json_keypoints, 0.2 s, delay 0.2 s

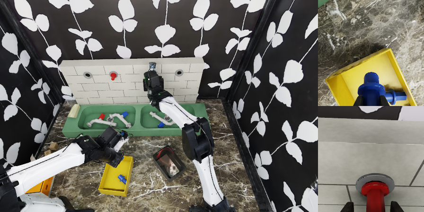R 603 -52 285, 97 3 -26, 3 -100 2, 44. L 225 113 125, 31 -19 -93, -53 -85 0, 18. Camera -143 -71 889, 67 -1 -74, -1 -100 0
{"right": {"points": [486.9, -55.4, 316.3, 601.7, -20.6, 284.5, 603.8, -84.3, 286.0]}, "left": {"points": [187.6, 135.5, 237.1, 214.7, 96.5, 125.2, 234.7, 128.6, 125.3]}}

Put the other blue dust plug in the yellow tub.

{"right": {"points": [488.9, -56.9, 321.3, 604.6, -21.9, 293.0, 606.4, -86.0, 293.4]}, "left": {"points": [179.5, 139.5, 198.4, 207.2, 109.5, 85.1, 218.0, 126.3, 85.1]}}
